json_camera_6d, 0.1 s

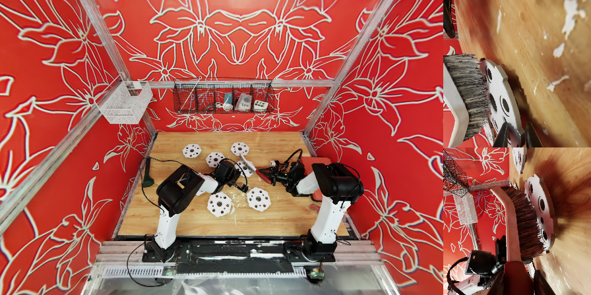R 220 142 818, -92 -18 36, 9 78 62, 30. L 100 157 865, 61 -4 80, -43 83 37, 15. Camera 791, -1 -64 -76
{"right": {"position": [0.220, 0.142, 0.818], "rotation": [0.387, -0.602, 0.698, 0.091, 0.778, 0.621], "gripper": 0.030}, "left": {"position": [0.100, 0.157, 0.865], "rotation": [0.671, 0.562, -0.483, -0.428, 0.826, 0.366], "gripper": 0.015}}

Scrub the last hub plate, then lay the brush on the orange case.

{"right": {"position": [0.240, 0.172, 0.793], "rotation": [0.354, -0.599, 0.718, 0.091, 0.786, 0.611], "gripper": 0.000}, "left": {"position": [0.100, 0.155, 0.865], "rotation": [0.674, 0.560, -0.481, -0.428, 0.827, 0.364], "gripper": 0.010}}
